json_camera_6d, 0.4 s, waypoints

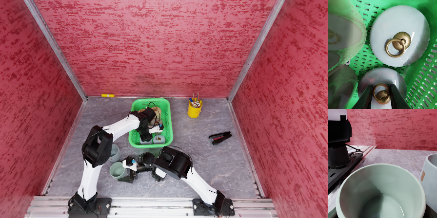R -240 345 846, -98 17 -6, -17 -76 62, 81. L -102 185 975, 13 58 80, 34 73 -59, 24. Camera 923, 1 -62 -78
{"right": {"position": [-0.240, 0.345, 0.846], "rotation": [-0.062, -0.623, -0.780, -0.170, -0.763, 0.624], "gripper": 0.081}, "left": {"position": [-0.102, 0.185, 0.975], "rotation": [0.931, -0.350, 0.106, 0.343, 0.734, -0.586], "gripper": 0.024}}

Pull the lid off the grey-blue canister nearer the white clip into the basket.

{"right": {"position": [-0.240, 0.345, 0.846], "rotation": [-0.060, -0.623, -0.780, -0.170, -0.764, 0.623], "gripper": 0.040}, "left": {"position": [-0.101, 0.183, 0.974], "rotation": [0.929, -0.358, 0.098, 0.345, 0.733, -0.586], "gripper": 0.014}}
